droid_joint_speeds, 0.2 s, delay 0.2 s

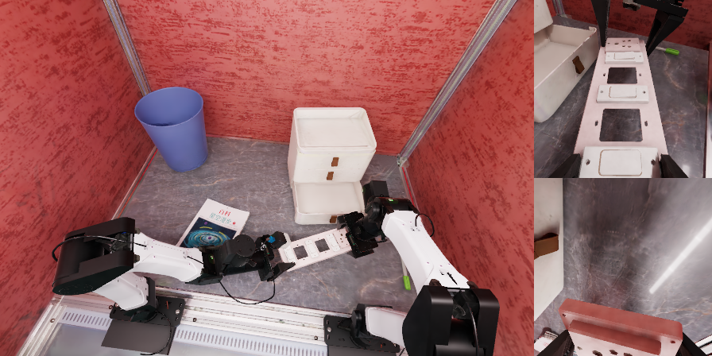R joints 2 74 54 -61 -13 69, 231 -259 119, 13 21 -97, -90 -39 -21, 70. L joints -67 89 30 37 0 -3, 161 -80 126, 36 -85 -37, -91 -40 4, 56. Camera -114 -32 821, 62 4 -78, 10 -99 2

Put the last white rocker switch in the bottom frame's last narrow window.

[0.00, 0.00, 0.00, 0.00, 0.00, 0.00, 0.39, -0.02, -0.01, 0.00, -0.01, -0.03, 0.00, 0.77]
